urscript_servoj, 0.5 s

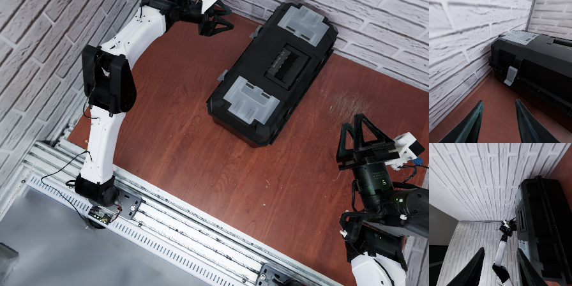R joints 4 75 41 34 -34 90, 402 -191 284, 81 59 -2, -2 -1 -100, 49. L joints 3 147 131 -22 56 33, 635 203 144, 48 -80 -35, -85 -52 2, 49. Camera 143 3 754, 20 10 -97, 44 -90 -1
servoj([0.0631, 1.3173, 0.7124, 0.5902, -0.5921, 1.5665]) # right
rq_move(115) # right
servoj([0.0527, 2.5732, 2.2947, -0.3869, 0.9845, 0.5715]) # left
rq_move(115) # left

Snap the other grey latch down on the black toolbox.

rq_move(113) # right
servoj([0.0520, 2.5795, 2.2991, -0.3932, 0.9821, 0.5704]) # left
rq_move(112) # left
